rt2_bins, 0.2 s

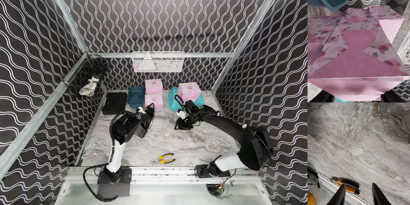R 249 -115 117, 1 44 -90, 9 -90 -43, 40. L 455 55 105, 94 -34 -2, 2 -2 100, 69. Camera -60 72 799, 63 -3 -78, -5 -100 0

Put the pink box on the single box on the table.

0 128 128 128 128 128 128 145 130 128 127 128 128 128 72
